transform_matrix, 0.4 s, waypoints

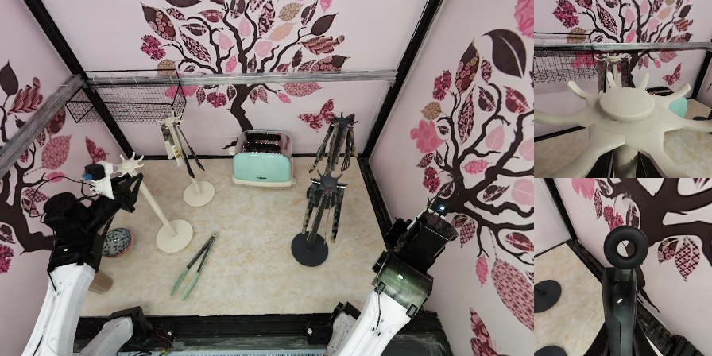R 174 -465 329, 64 -59 -48, -68 -74 0, 18. L 333 275 366, 92 -40 -1, -40 -92 1, 19. Camera -108 -95 883, 64 0 -77, -2 -100 -2
right matrix: 0.356 -0.677 0.644 0.174 -0.328 -0.736 -0.592 -0.465 0.875 0.000 -0.484 0.329; gripper: 0.018
left matrix: 0.017 -0.401 0.916 0.333 0.005 -0.916 -0.402 0.275 1.000 0.012 -0.014 0.366; gripper: 0.019

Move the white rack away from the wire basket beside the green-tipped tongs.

right matrix: 0.355 -0.677 0.645 0.174 -0.327 -0.736 -0.593 -0.465 0.876 0.000 -0.482 0.329; gripper: 0.000
left matrix: 0.009 -0.402 0.916 0.332 0.004 -0.916 -0.402 0.273 1.000 0.007 -0.006 0.351; gripper: 0.000
